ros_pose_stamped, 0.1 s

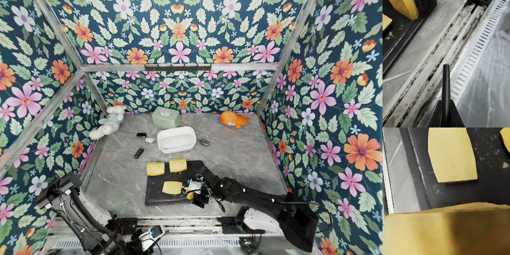R 132 -75 55, 11 54 -84, 97 -24 -3, 88. L -58 85 91, 33 -58 -74, -87 -50 1, 9. Camera -112 -63 889, 63 0 -78, -1 -100 -1
right_pose: {position: {x: 0.1321, y: -0.0750, z: 0.0552}, orientation: {x: -0.757, y: -0.587, z: -0.218, w: 0.186}}
right_gripper: {position: 0.0878}
left_pose: {position: {x: -0.0583, y: 0.0852, z: 0.0914}, orientation: {x: 0.809, y: -0.466, z: 0.307, w: 0.182}}
left_gripper: {position: 0.0093}

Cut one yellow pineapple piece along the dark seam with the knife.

right_pose: {position: {x: 0.1364, y: -0.0624, z: 0.1009}, orientation: {x: -0.748, y: -0.589, z: -0.236, w: 0.197}}
right_gripper: {position: 0.0881}
left_pose: {position: {x: -0.0582, y: 0.0851, z: 0.0916}, orientation: {x: 0.809, y: -0.465, z: 0.309, w: 0.183}}
left_gripper: {position: 0.0005}
